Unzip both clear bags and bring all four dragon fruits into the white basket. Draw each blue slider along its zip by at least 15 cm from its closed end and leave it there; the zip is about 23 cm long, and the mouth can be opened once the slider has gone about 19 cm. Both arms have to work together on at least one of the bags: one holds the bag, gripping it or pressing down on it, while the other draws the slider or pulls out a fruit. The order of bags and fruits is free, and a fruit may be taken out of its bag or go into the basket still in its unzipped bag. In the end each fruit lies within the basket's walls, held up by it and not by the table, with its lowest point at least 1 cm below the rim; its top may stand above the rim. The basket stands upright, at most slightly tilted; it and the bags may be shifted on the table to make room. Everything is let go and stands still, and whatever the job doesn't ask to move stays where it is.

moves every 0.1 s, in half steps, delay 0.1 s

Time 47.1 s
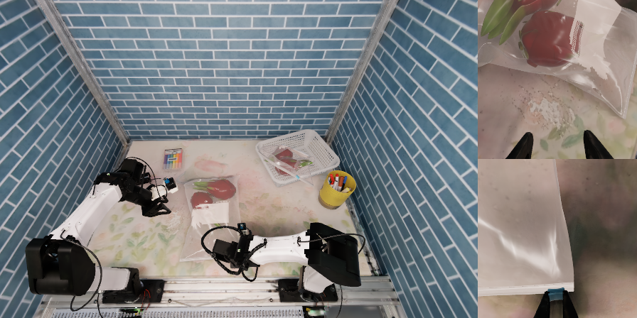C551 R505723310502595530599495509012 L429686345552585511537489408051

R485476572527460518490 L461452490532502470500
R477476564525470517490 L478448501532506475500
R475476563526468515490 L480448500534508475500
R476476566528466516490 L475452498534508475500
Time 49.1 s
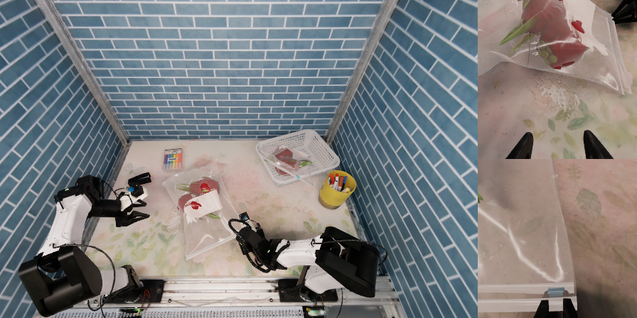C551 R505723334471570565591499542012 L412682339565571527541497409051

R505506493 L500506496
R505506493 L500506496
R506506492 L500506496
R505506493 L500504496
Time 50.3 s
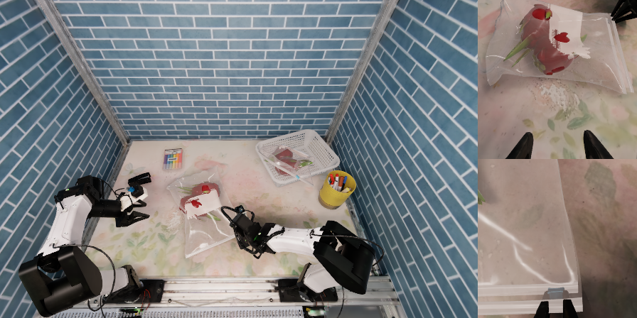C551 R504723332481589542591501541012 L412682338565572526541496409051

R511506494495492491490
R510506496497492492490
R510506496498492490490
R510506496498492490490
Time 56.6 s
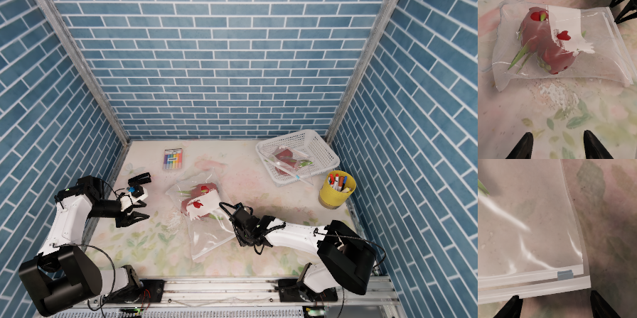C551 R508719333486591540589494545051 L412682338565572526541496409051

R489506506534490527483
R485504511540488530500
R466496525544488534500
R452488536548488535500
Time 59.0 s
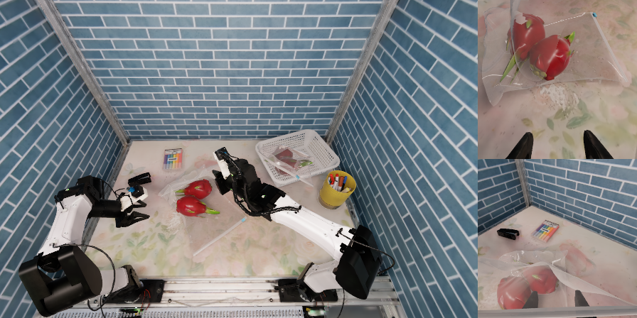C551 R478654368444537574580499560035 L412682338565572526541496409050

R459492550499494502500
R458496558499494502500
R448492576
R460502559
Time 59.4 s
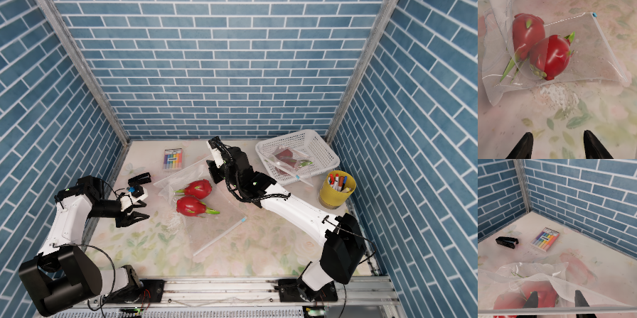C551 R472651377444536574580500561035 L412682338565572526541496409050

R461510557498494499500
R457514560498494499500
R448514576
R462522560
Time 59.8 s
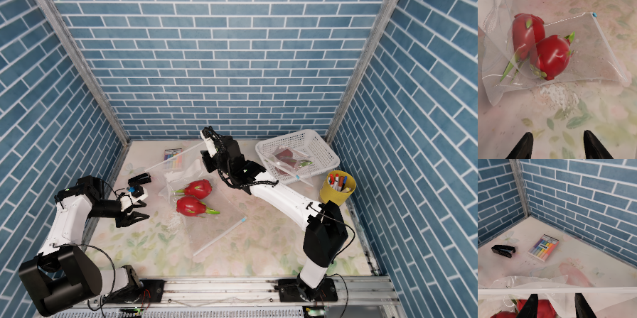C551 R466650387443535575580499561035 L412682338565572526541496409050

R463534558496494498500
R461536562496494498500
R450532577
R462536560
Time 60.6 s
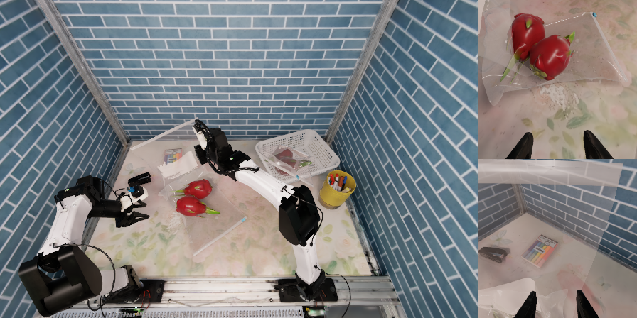C551 R461663396444544570578498563038 L412682338565572526541496409050

R512516440495484496506
R509516432495482496506
R510534420492478492500
R505530437493482495500
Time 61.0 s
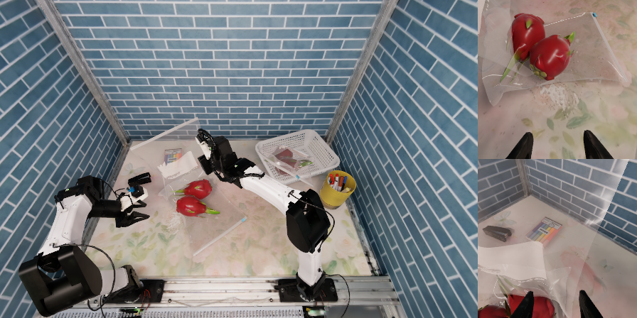C551 R464667386443550565574497567043 L412682338565572526541496409050

R508536436492482494506
R511540433490482493506
R515548419489480491500
R509532437492482494500
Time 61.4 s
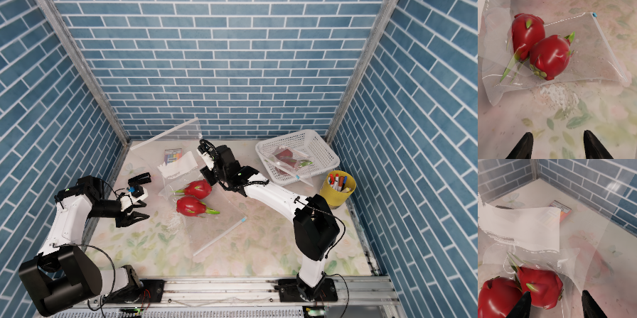C551 R467674377442557559570497572048 L412682338565572526541496409050

R508534434492482494506
R511540433490482493506
R515552419487480490500
R510540435490482492500
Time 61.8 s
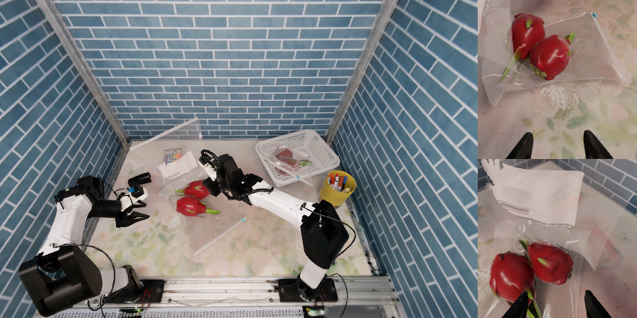C551 R470680367442562552565497576053 L412682338565572526541496409050

R511540433490482493506
R514544430489482491506
R516552420487482490500
R511542433488484493500
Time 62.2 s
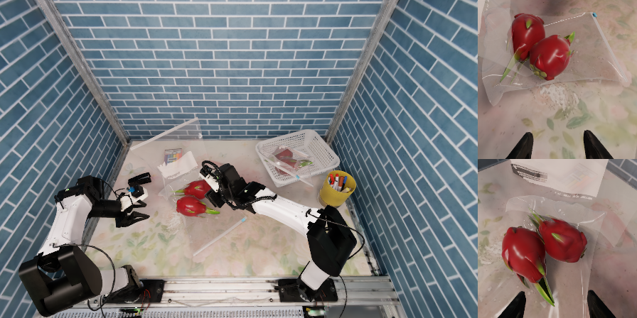C551 R473686357443568545559497580058 L412682338565572526541496409050

R510538441490484493506
R510534450489486495506
R510534450489486495500
R509530454491488496500
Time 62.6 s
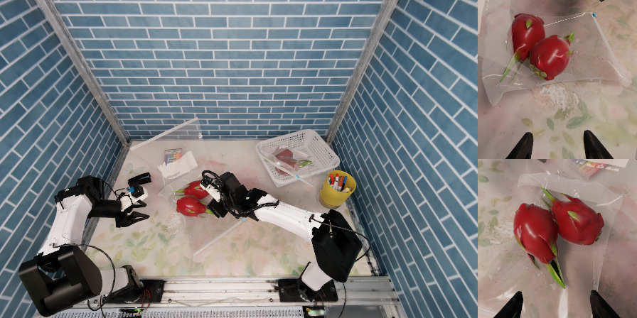C551 R475690350444572540555497583064 L412682338565572526541496409050

R506526459493488497500
R504522465492490499500
R504520469492492499500
R504520471494492500500
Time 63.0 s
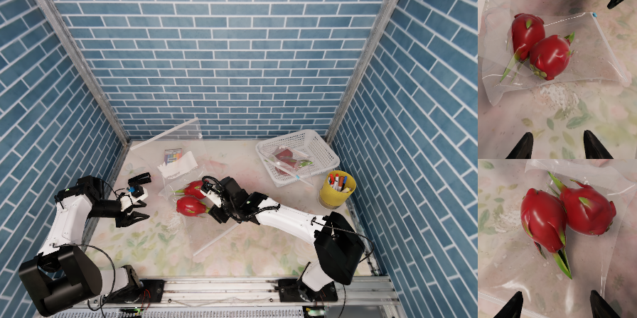C551 R476692347444574537553498585064 L412682338565572526541496409050

R504520469494492500500
R504520469494492500500
R504516476494492500500
R502512479493494501500
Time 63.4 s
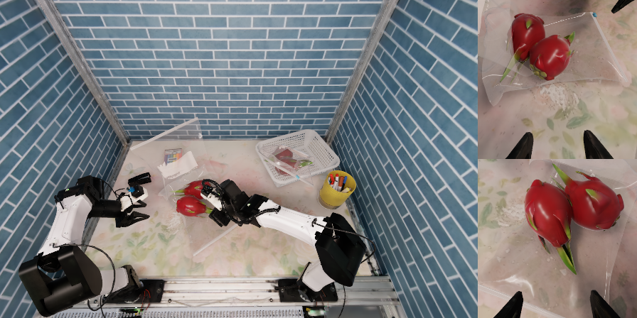C551 R476694344445576535552498586064 L412682338565572526541496409050

R503512484495494502500
R500510485495494502500
R500510485495494502500
R499508487495494502500
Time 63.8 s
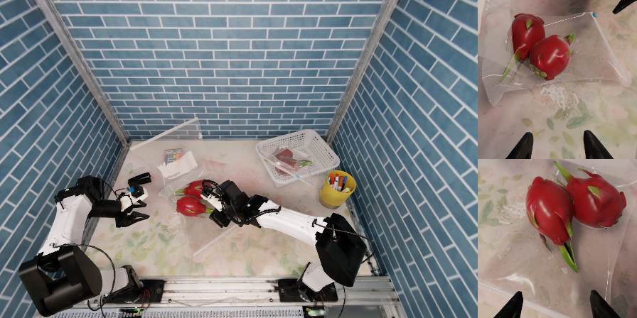C551 R477694343445576534551498586064 L412682338565572526541496409050

R500508489497496503500
R499504493
hold
R497494503
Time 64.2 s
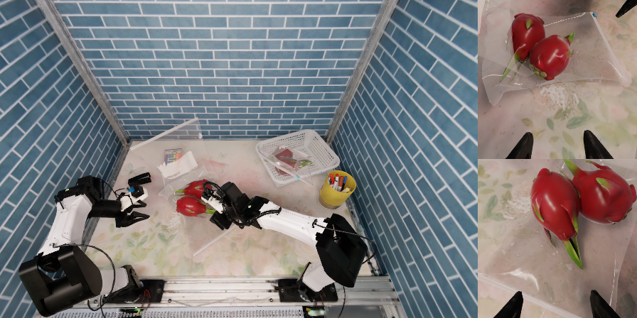C551 R477696341444577531550501587064 L412682338565572526541496409050

R496494505
R498496504
R498498504
hold
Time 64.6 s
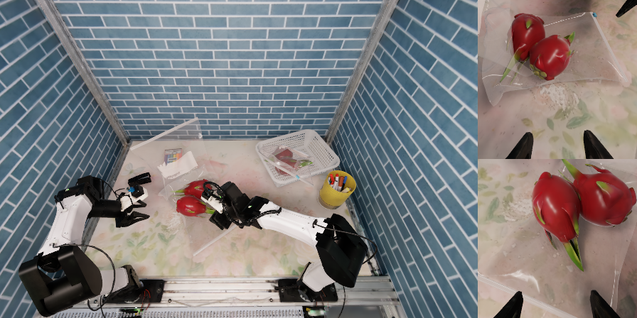C551 R476695342443576532549501587064 L412682338565572526541496409050

hold
hold
R497512518501486503500
R493524536502472505500
R487536551503460508500
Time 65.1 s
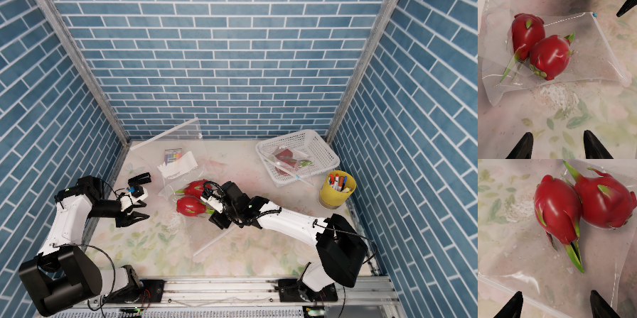C551 R476695344440574530546501589064 L412682338565572526541496409050

R482548553501452507500
R471544544502446510500
R462532538507442514500
R459538524507456514500
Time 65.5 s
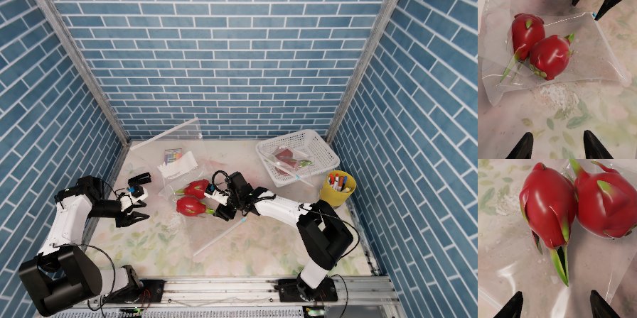C551 R476704353434573517527502596064 L412682338565572526541496409050

R462548512504470510500
R468552504500482506500
R473548502498490504500
R477544499499494502500
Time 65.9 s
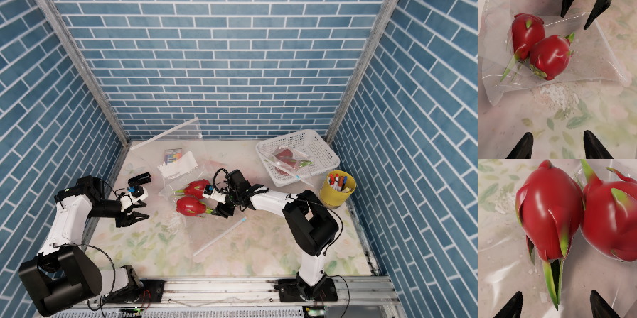C551 R472710356430570512517501598064 L412682338565572526541496409050

R480540496
R483542493
R490546493494496498500
R492548492493498497500
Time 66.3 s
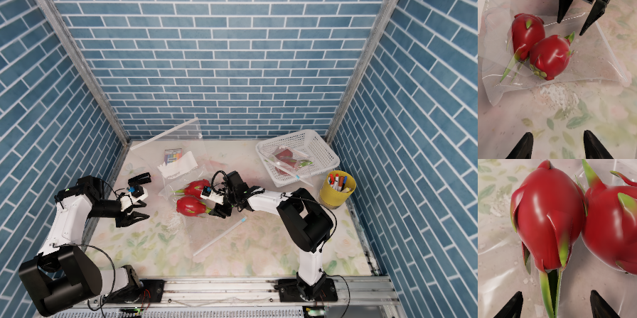C551 R470712357428568513516498599064 L412682338565572526541496409050

R493548491493498497500
R494546489493498497500
R494542489491498496500
R497538488491498496500
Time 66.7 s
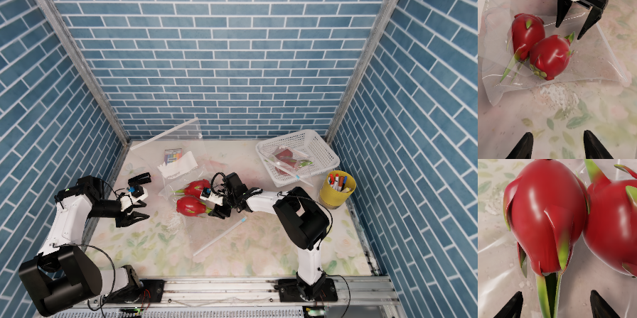C551 R469715357428568513516498599064 L412682338565572526541496409050

R498534488491498496500
R498530488491498496500
R499530487491498496500
R499530487491498496500
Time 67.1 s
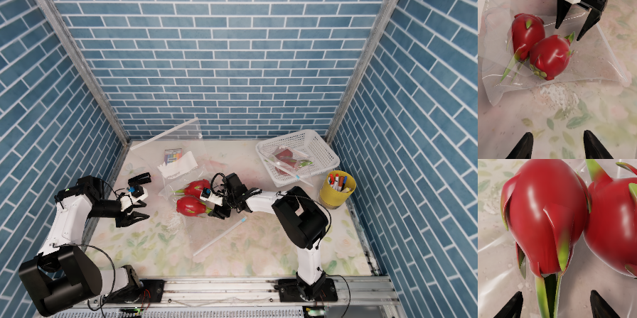C551 R469716357428568513516498599064 L412682338565572526541496409050

R500526489491498496500
R499516491494500498500
R500506496
hold
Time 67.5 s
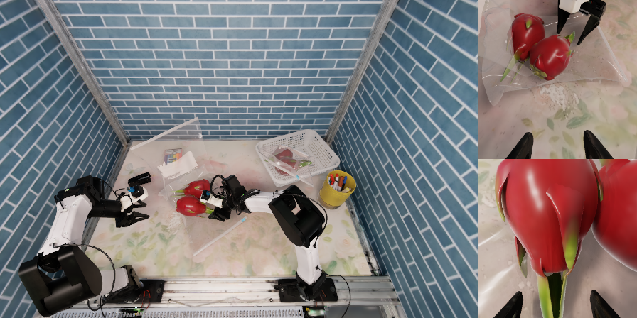C551 R468719356429569510515501599064 L412682338565572526541496409050

hold
hold
hold
R503500499498500499494
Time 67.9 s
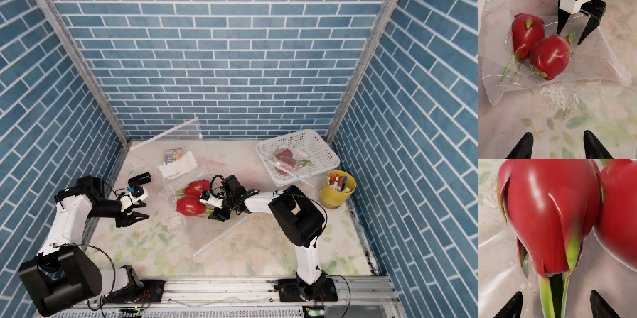C551 R468719356429569510515501599064 L412682338565572526541496409050

R503500499500500500494
R503500499500500500488
R503500499500500500488
R502498501500500500488
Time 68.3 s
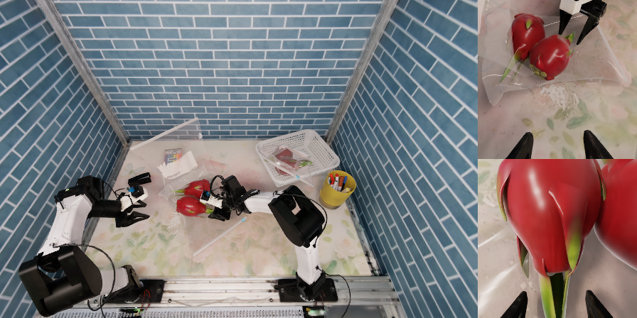C551 R469719355429570510515501599049 L412682338565572526541496409050

R501498503500500500488
R499498502500500500488
R499498502500500500488
R499498502500500500488
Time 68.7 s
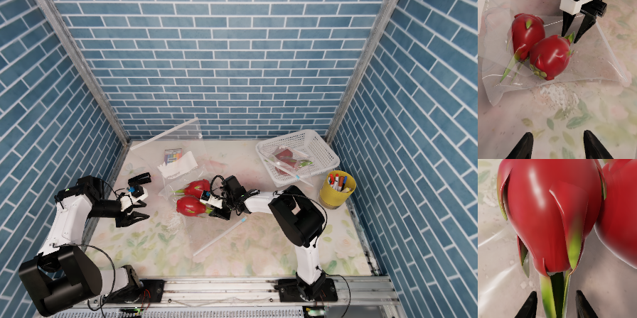C551 R469719355429570510515501599033 L412682338565572526541496409050

R499496502500500500488
R499496502500500500488
R499496502502500501488
R498496504502500501489
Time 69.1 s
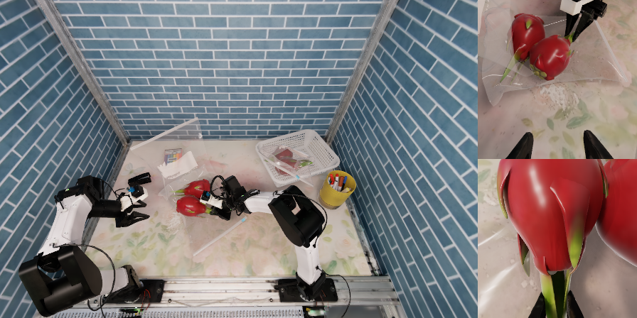C551 R469719355429570509515502599016 L412682338565572526541496409050

R498496504502500501491
R498496504502500501492
R497496503502500501493
R497496503502500501495
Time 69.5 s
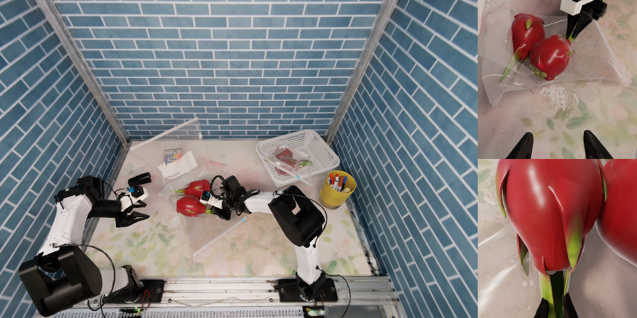C551 R469719355429570509515502599012 L412682338565572526541496409050

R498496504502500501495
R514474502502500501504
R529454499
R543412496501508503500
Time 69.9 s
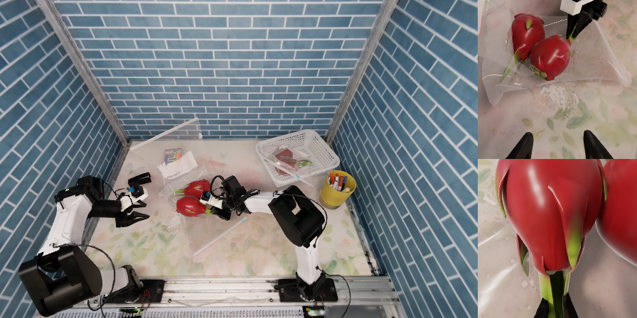C551 R470719355430571509515503599012 L412682338565572526541496409050

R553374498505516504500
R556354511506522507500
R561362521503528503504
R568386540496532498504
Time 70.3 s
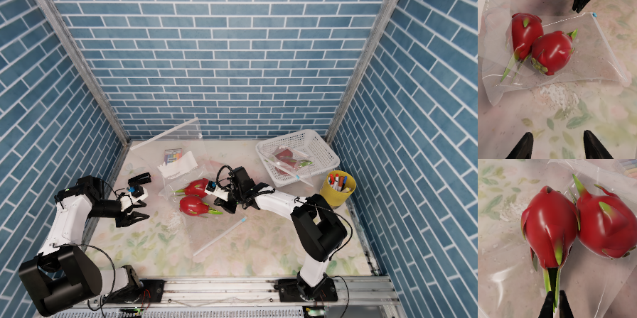C551 R477696357427565519523498597005 L412682338565572526541496409050

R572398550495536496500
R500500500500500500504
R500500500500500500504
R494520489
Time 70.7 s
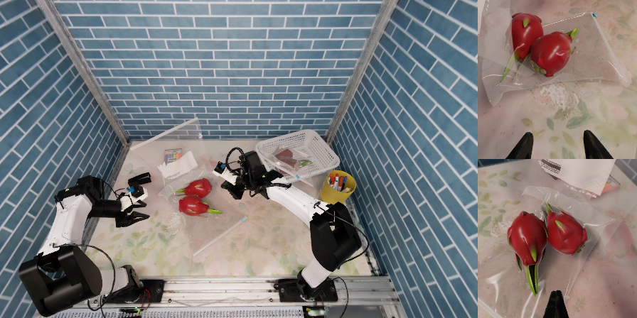C551 R481686362428564525531498595000 L412682338565572526541496409050

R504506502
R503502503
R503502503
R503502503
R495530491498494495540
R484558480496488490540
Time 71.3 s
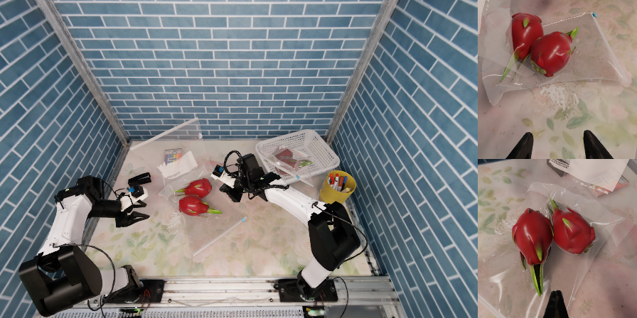C551 R481686362428565525531499595016 L412682338565572526541496409050

R482568475494488489539
R478584469493484486516
R478590465494482484508
R480580470495484485500
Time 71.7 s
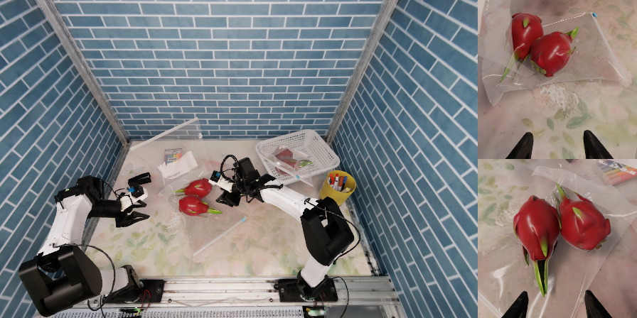C551 R478696359430570517525501597054 L412682338565572526541496409050

R481580479498488490500
R482574486500492494500
R483570493502496496500
R487552495
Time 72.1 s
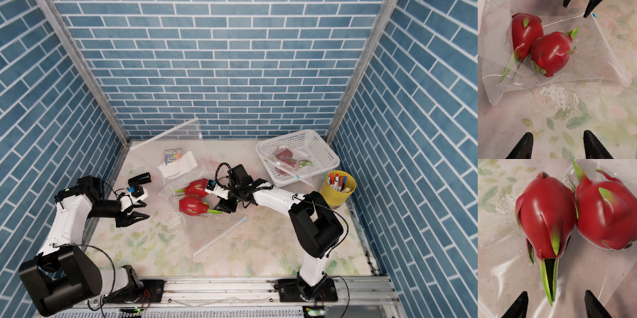C551 R476706356432573512521504598054 L412682338565572526541496409050

R488544497
R489538500
R489540500
R493544497
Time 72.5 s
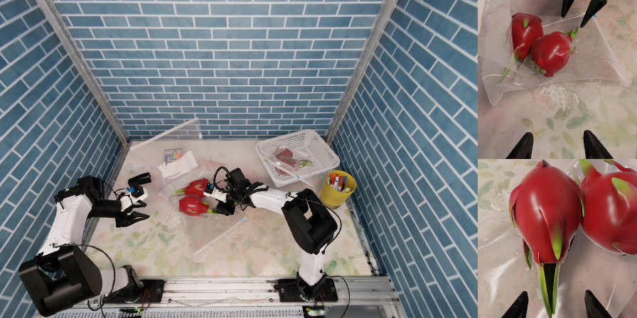C551 R474710357432572512520502598054 L412682338565572526541496409050

R495540496
R495538496
R495538496
R495538496
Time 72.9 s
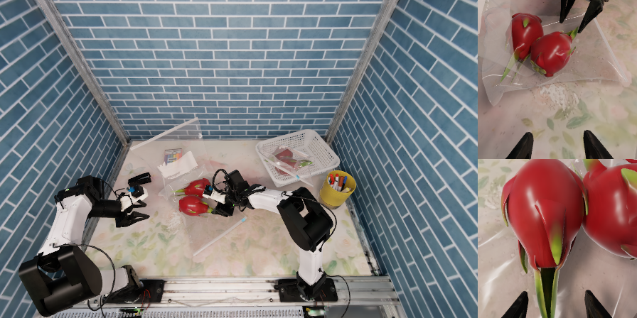C551 R472713357431572512519502598054 L412682338565572526541496409050

R499536493
R500530494
R501524492
R503522493
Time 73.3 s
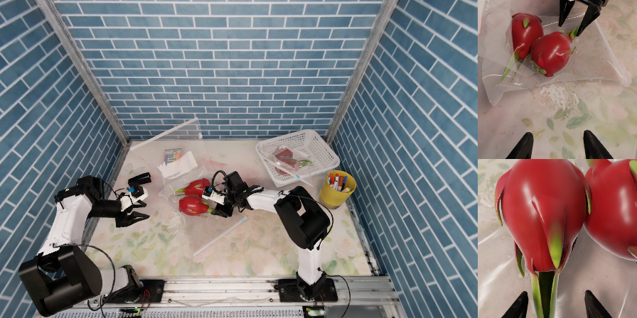C551 R472715358431572512519501598054 L412682338565572526541496409050

R504522491
R504522491498502495500
R503520493
R502514496
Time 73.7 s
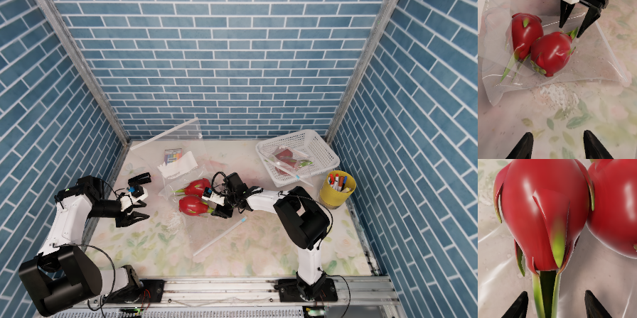C551 R472717357432573512519502598054 L412682338565572526541496409050

R503506499
hold
hold
hold
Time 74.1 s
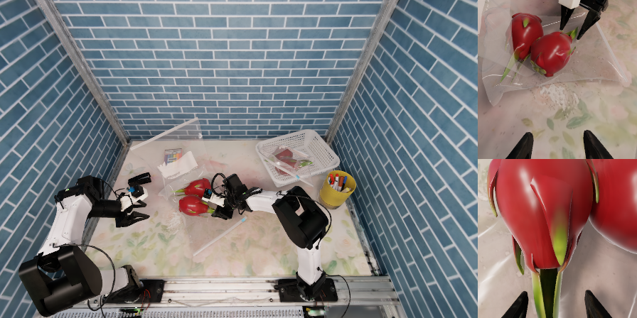C551 R472718357433573512520502598054 L412682338565572526541496409050

R497502497500500500494
R497508492500500500494
R496512490500500500488
R496512490500500500491
R496506494502500501488
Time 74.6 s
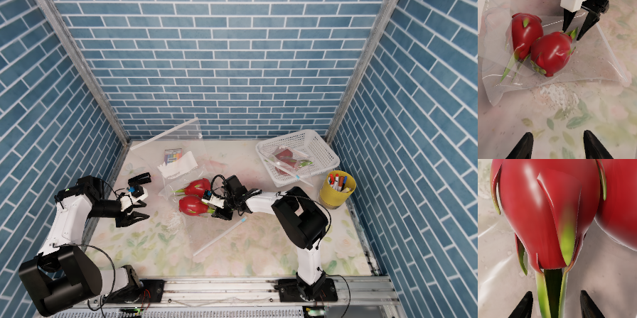C551 R472719355433574512520502598041 L412682338565572526541496409050

R496502498502500501489
R497500501502500501493
hold
hold
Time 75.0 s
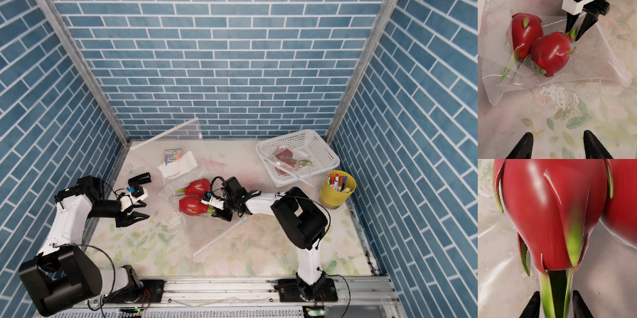C551 R471720355433573513520501598031 L412682338565572526541496409050

hold
hold
R500502500498500499494
R500502500498500499494
R500502500498500499488
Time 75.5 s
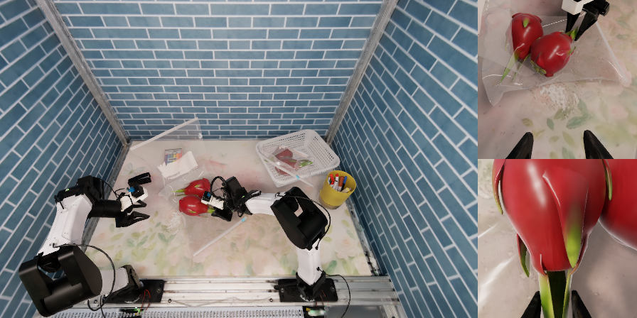C551 R471720355433573513520501598026 L412682338565572526541496409050

R500500500500500500488
R500498500500500500488
R500498500500500500491
R500498500500500500492
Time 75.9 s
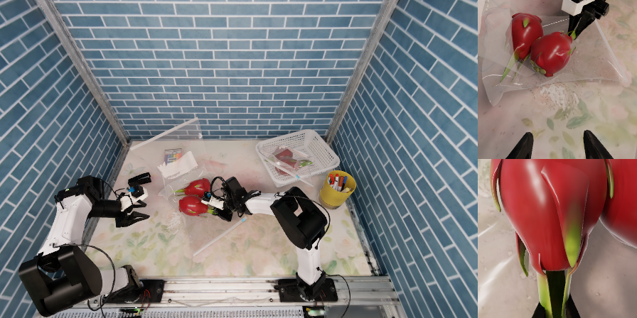C551 R471720355433573513520501598013 L412682338565572526541496409050

R500498500500500500493
R500498500500500500493
R500498500500500500495
R500498500500500500504
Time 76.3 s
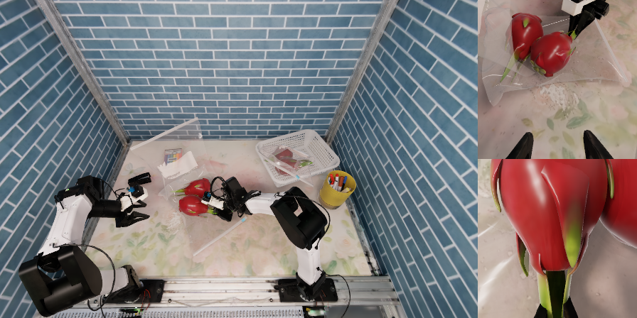C551 R471720355433573513520501598012 L412682338565572526541496409050

hold
hold
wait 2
R519486491
R541474480
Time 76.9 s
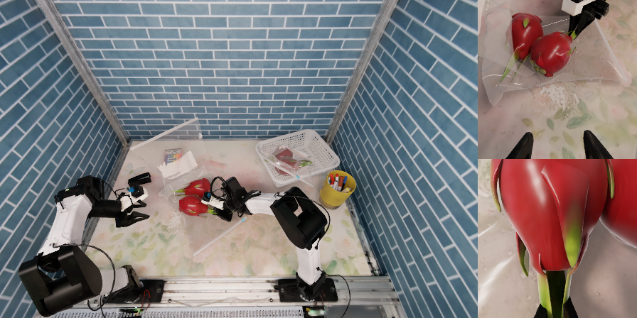C551 R471720355433573513520501598012 L412682338565572526541496409050

R563440468501504503500
R576406463502508505500
R578374481507514509500
R574360499508516512500
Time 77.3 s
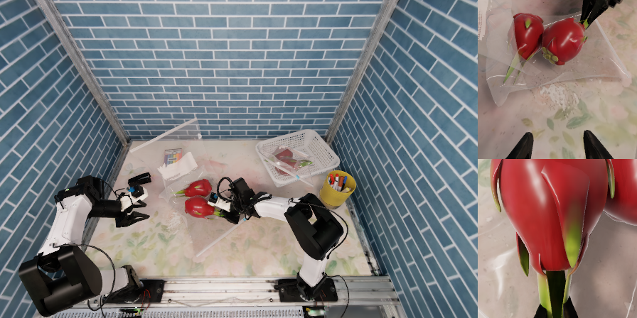C551 R482709350434573516524501597012 L412682338565572526541496409050

R579370507504520510500
R585384510500522506500
R585384514500520506500
R584376516501520507500
